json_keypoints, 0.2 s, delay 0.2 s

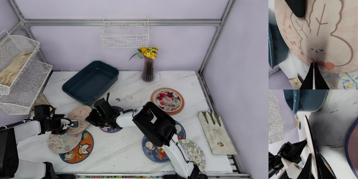R 301 187 54, 22 80 -55, -5 -55 -83, 12. L 294 304 29, 52 -26 -82, -85 0 -53, 0. Camera -129 -74 824, 64 1 -76, 0 -100 0
{"right": {"points": [274.1, 90.8, 120.3, 301.7, 196.2, 67.5, 300.1, 178.7, 41.2]}, "left": {"points": [231.8, 334.5, 127.4, 285.1, 303.8, 23.9, 302.1, 303.9, 34.6]}}

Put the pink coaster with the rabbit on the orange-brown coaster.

{"right": {"points": [279.8, 86.0, 143.1, 309.7, 191.5, 93.4, 309.5, 181.5, 76.1]}, "left": {"points": [226.9, 337.5, 144.1, 281.0, 307.2, 40.9, 297.9, 307.3, 51.7]}}
